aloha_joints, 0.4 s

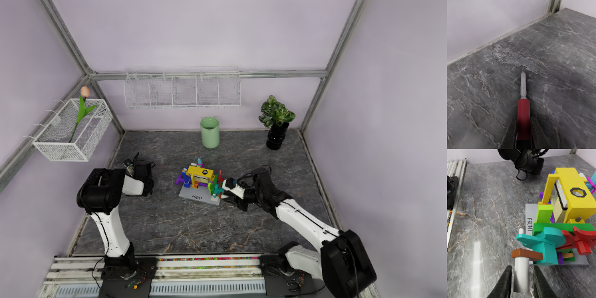R joints 25 67 35 -10 -42 -32, 227 -75 144, 22 84 -50, 97 -25 1, 26. L joints -2 115 43 33 -41 -27, 425 399 13, 60 63 -50, 72 -69 0, 12. Camera -117 -55 878, 63 -1 -77, -2 -100 0
[-0.039, 2.008, 0.756, 0.568, -0.718, -0.477, 0.13, 0.439, 1.168, 0.604, -0.179, -0.737, -0.552, 0.28]

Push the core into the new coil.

[-0.035, 1.876, 0.771, 0.416, -0.716, -0.476, 0.00, 0.439, 1.168, 0.604, -0.179, -0.737, -0.552, 0.27]
